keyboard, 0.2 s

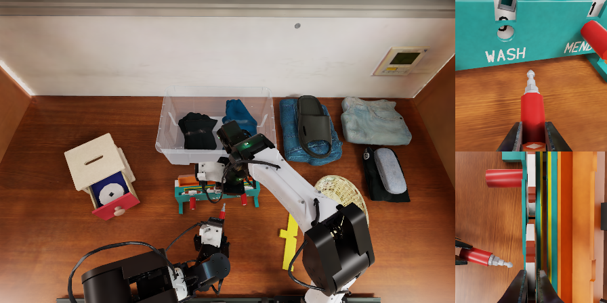R -18 693 256, -39 92 -4, -9 0 100, 6. L -16 782 169, 26 39 88, 97 -14 -22, 16. Camera 820, 1 88 47, 100 -1 0

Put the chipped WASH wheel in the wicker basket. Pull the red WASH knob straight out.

R> a1 r20 w1 x6 L> d4 f8 w1 i1 e2 j2 x15
